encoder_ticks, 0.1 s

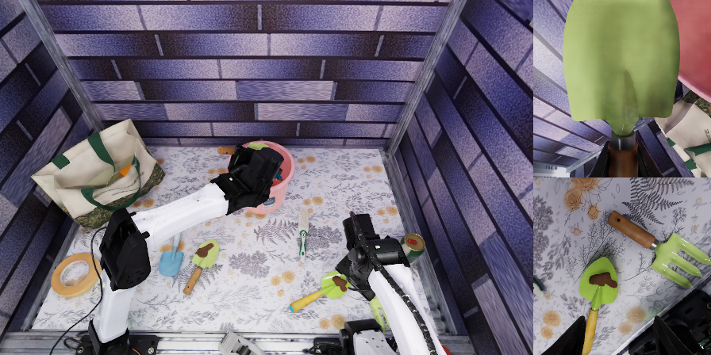R joints 7 51 47 -76 10 54, 145 -316 124, 18 -15 -97, -75 -67 -3, 60. L joints -51 119 107 -19 -68 93, 452 6 282, 92 35 -17, -33 45 -83, 22. Camera -142 -85 881, 64 1 -77, 1 -100 0
2129,2631,2581,1179,2163,2664,60,1471,3405,3269,1827,1270,3103,22

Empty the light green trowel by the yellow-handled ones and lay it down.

2129,2631,2581,1179,2163,2664,60,1470,3415,3262,1866,1267,3101,0
